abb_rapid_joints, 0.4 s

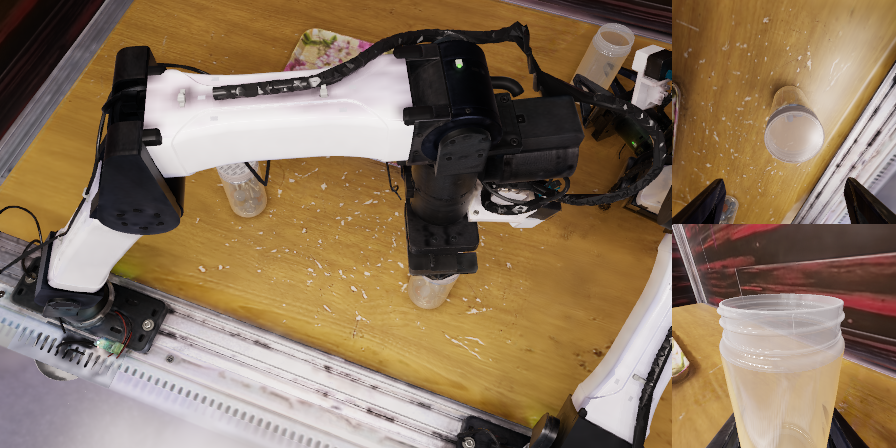R joints -9 148 80 66 -55 1, 573 -259 54, 70 71 -2, 71 -70 -5, 55. L joints -66 125 127 -87 1 2, 176 -96 167, 3 -8 -100, -93 -36 0, 81. Camera -97 -81 735, 40 15 -91, 34 -94 0
T_ROB_R: MoveAbsJ [-9.0,148.5,80.0,65.7,-54.6,1.1], vmax, fine, tool0;
T_ROB_R: g_MoveTo 54.8;
T_ROB_L: MoveAbsJ [-66.1,125.2,126.7,-86.8,1.3,2.4], vmax, fine, tool0;
T_ROB_L: g_MoveTo 80.7;

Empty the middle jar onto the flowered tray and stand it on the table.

T_ROB_R: MoveAbsJ [-9.9,151.8,82.5,67.7,-55.5,0.5], vmax, fine, tool0;
T_ROB_R: g_MoveTo 14.3;
T_ROB_L: MoveAbsJ [-67.3,129.9,133.8,-88.1,1.1,4.7], vmax, fine, tool0;
T_ROB_L: g_MoveTo 81.7;
